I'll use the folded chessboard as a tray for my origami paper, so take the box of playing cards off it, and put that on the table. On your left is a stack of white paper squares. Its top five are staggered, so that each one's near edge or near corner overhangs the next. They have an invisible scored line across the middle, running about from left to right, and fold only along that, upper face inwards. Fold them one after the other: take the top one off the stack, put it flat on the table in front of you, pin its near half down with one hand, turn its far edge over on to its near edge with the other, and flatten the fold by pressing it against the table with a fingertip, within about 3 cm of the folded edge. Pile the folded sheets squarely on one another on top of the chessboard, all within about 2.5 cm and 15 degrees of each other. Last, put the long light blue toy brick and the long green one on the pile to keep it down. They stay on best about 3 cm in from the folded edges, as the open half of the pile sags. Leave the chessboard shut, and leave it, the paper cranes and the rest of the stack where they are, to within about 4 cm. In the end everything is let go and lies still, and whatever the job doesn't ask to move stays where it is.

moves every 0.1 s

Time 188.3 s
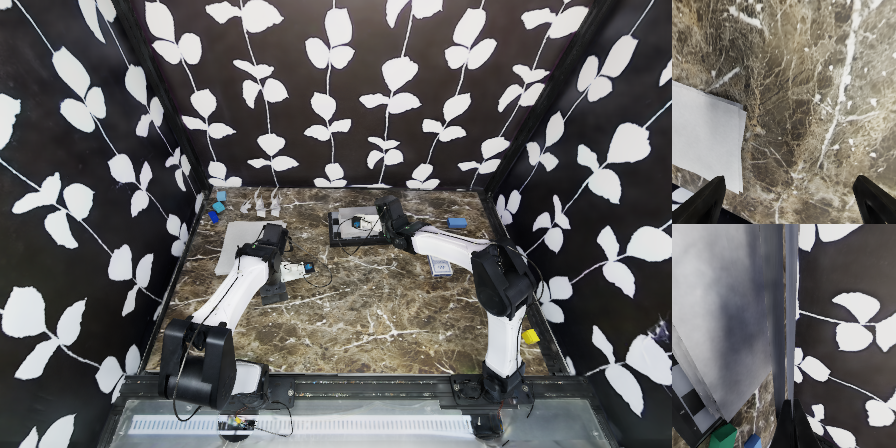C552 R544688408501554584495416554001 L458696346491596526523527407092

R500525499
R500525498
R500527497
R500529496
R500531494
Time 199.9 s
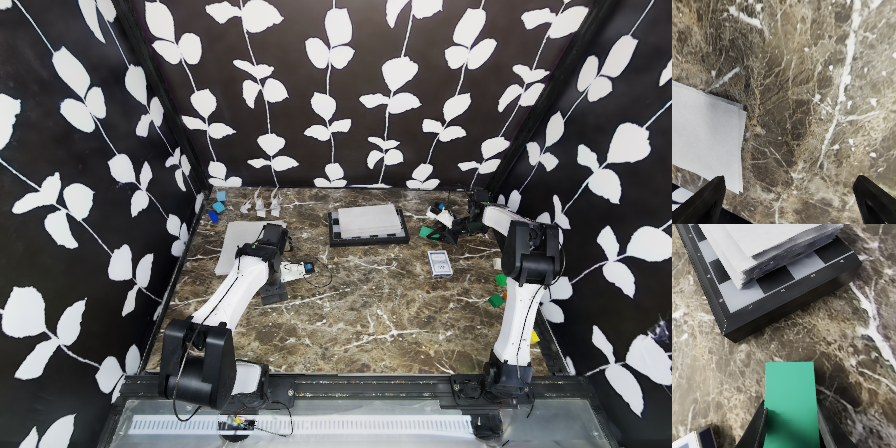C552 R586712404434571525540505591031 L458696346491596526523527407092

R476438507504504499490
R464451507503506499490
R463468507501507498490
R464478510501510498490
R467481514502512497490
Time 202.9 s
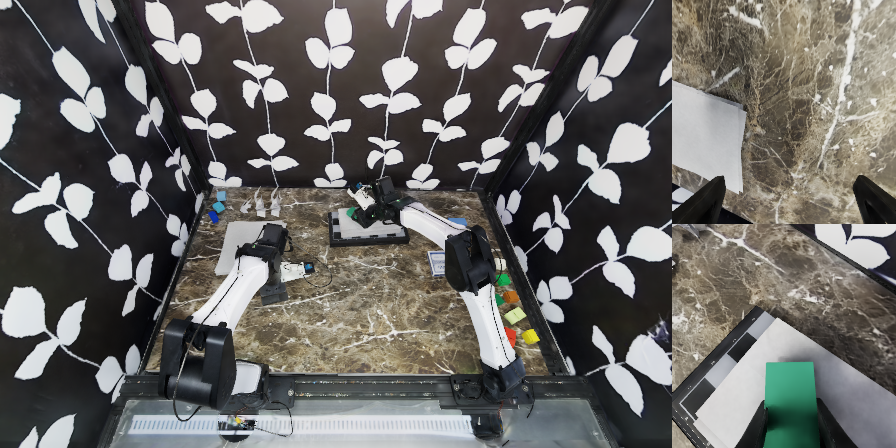C552 R520701415450573547571503570031 L458696346491596526523527407092

R501502511505503499490
R501500510505503499490
R502500509505503499490
R502500509505503499490
R502500509504503499490
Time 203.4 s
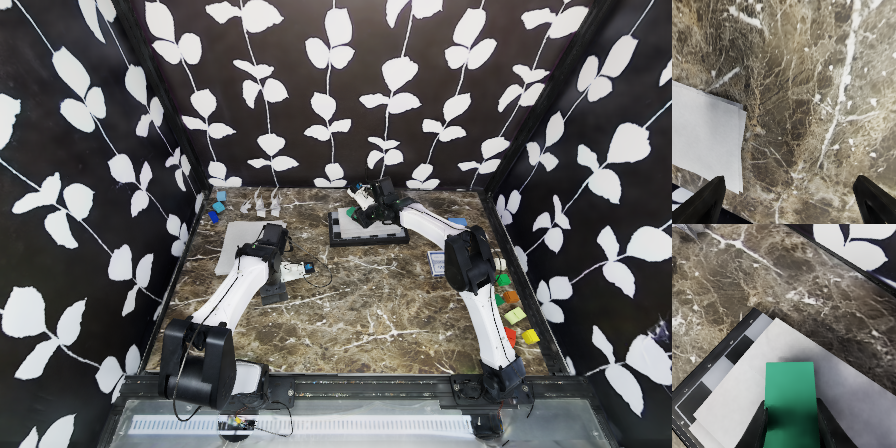C552 R520702416450572548571503570031 L458696346491596526523527407092

R501500508504503499490
R501500505503502500490
R500500503
hold
hold
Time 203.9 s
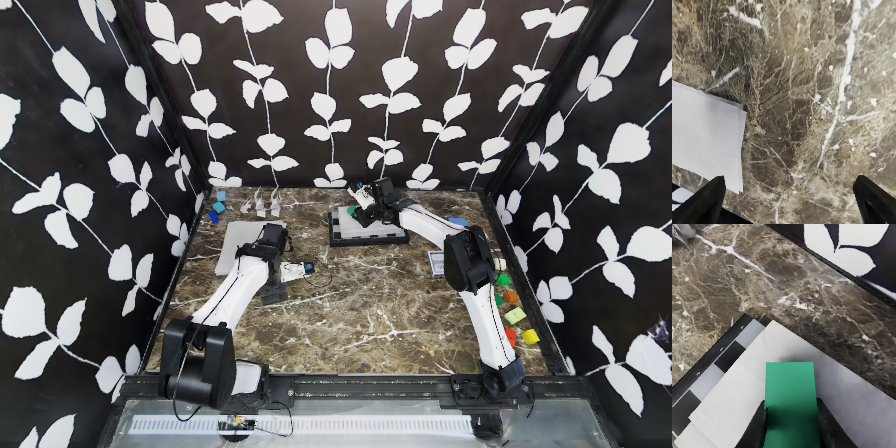C552 R520702418452570552573500568031 L458696346491596526523527407092

hold
hold
R499500496
R500500494
R501501492
R502501488
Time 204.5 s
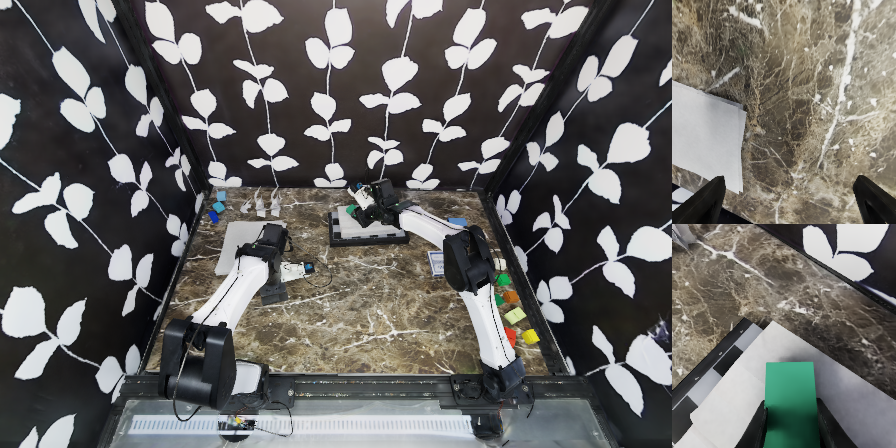C552 R520702419451568554573499568031 L458696346491596526523527407092

R503501485497500498490
R503501484496500498490
R503502483495500498490
R504502483495500498490
R504503484495500498490
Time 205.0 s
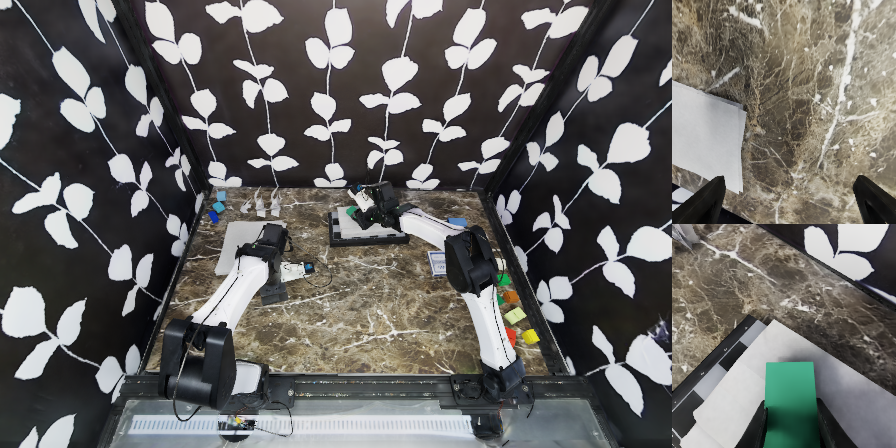C552 R520702417450567555573499568031 L458696346491596526523527407092

R504503486495499497490
R504502488495499497490
R504502489495499497490
R504502489495499497490
R504502489495499497490
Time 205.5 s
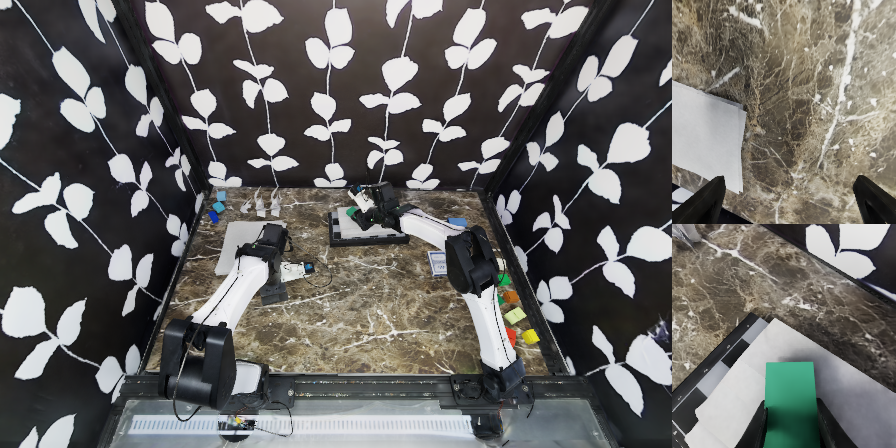C552 R520702416451568554573499568031 L458696346491596526523527407092

R504502490496499497490
R503502492497500498490
R503502494
R502502497
R501502499
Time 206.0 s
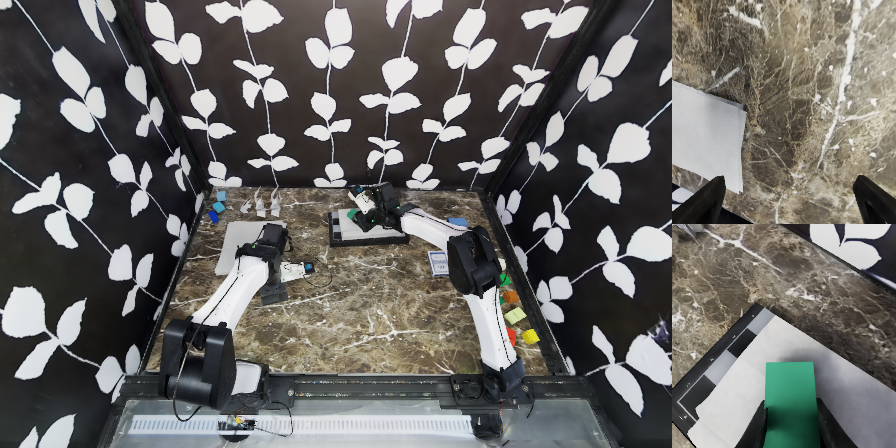C552 R520702413452570552573500568031 L458696346491596526523527407092

R500502500
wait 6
R500491500
R500482500
R500472501
R500463502
R502462514505505502490
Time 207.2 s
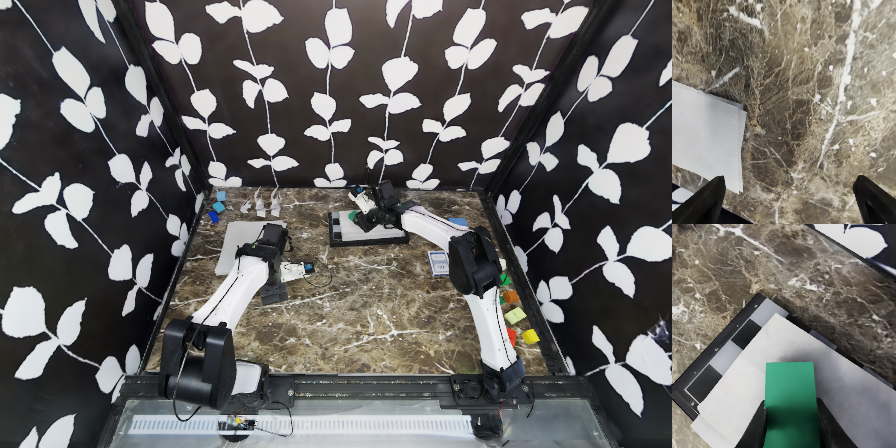C552 R522702411454575548573501568031 L458696346491596526523527407092

R503461527510511505490
R505463542515518507490
R507465552518523509490
R508468560521526510490
R510475564521527511490
